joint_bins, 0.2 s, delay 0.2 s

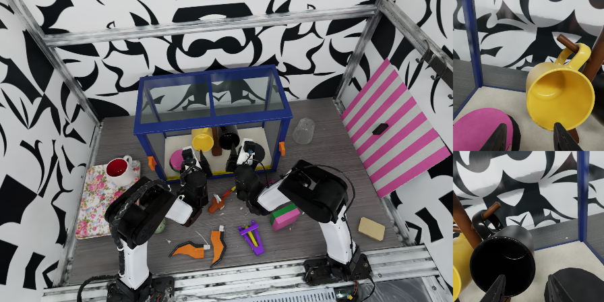R joints 46 120 49 67 47 16, 419 -48 137, 100 -3 -6, -4 -97 -23, 42. L joints -39 114 38 69 -42 -14, 414 115 123, 99 5 -10, 7 -99 14, 43. Camera -93 30 889, 56 -4 -83, -10 -99 -3

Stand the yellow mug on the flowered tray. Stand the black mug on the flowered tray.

128 128 128 128 127 127 112 128 128 128 128 128 128 112
